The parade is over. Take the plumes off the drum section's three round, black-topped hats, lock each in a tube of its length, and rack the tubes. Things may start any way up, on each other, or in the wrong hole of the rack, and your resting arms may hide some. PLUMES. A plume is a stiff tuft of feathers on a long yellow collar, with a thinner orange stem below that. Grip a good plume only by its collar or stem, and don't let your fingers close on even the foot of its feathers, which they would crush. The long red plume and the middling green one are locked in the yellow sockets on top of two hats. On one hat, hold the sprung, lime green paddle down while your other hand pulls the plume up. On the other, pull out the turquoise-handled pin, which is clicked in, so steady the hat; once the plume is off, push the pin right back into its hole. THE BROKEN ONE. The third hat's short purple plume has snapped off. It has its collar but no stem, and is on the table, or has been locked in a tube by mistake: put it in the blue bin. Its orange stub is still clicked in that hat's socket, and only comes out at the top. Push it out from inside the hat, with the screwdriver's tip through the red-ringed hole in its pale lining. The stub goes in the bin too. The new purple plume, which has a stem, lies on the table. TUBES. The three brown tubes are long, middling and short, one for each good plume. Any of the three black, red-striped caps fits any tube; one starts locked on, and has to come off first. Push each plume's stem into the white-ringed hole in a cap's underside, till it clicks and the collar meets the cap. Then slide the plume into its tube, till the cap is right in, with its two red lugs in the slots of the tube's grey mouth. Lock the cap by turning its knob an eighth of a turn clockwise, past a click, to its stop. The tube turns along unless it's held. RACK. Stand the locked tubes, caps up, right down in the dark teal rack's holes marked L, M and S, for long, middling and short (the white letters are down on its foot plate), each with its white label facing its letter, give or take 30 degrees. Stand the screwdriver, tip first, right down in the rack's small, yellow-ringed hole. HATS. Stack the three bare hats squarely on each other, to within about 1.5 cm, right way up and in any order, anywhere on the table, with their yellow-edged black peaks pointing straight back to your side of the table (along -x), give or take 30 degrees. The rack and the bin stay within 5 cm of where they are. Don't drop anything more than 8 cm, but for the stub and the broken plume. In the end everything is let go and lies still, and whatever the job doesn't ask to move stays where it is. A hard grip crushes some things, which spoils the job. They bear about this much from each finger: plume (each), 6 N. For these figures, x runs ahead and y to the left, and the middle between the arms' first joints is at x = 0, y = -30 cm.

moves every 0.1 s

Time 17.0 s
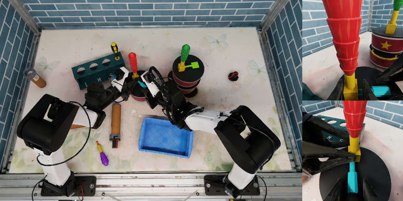C568 R490692345436542564571500571033 L483686354572511569569502428032

L498506503498497501500
L497507502497497501500
L497507502497497501500
L497506502497497501500
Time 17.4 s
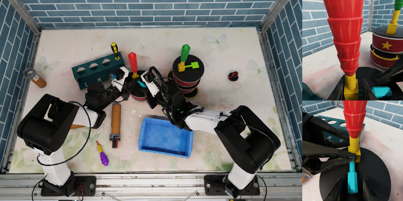C568 R490692345436542564571500571033 L483686354571511570570501429032

L498506501498498501500
L499504501
L499503500
L499502500
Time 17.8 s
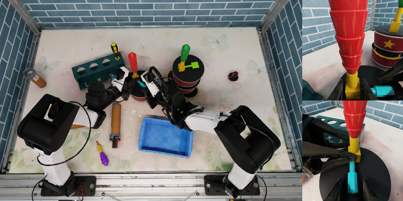C568 R490692345436542564571500571033 L482687354570513571571501430032

hold
R500501500500500501493 L500501500500500500494
R500501500500500500493 L500501500500500500494
R500501500500500500486
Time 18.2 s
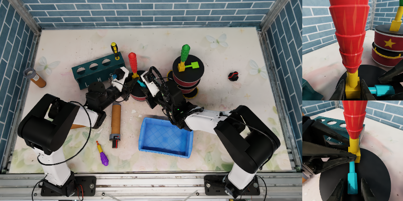C568 R489691345436541565571500571024 L482688354570513571571501430027

R500501500500500500486
R500501500500500500487
R500501500500500500490
R501502500500500500491
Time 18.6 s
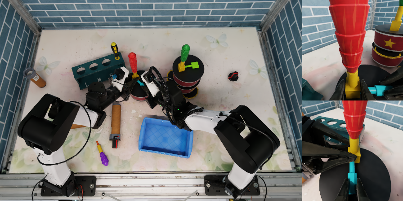C568 R489691345436541565571500571013 L482688354570513571571501430027

R500501499500500500492
R500501499500500500495
hold
hold
